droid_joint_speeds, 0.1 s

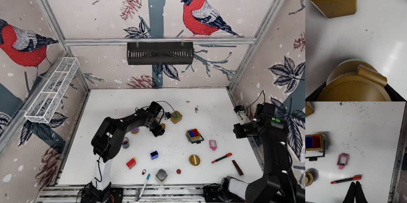R joints -24 69 67 -66 -13 -31, 252 -376 191, 41 7 -91, 16 -99 0, 0. L joints -34 116 81 -33 11 26, 358 13 36, 18 -35 -92, -89 -45 0, 78. Camera -119 49 883, 64 0 -77, -1 -100 -1

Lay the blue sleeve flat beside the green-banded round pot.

[0.00, 0.00, 0.00, 0.00, 0.00, 0.00, 1.00, -0.01, 0.00, 0.00, 0.00, -0.01, -0.06, 0.22]
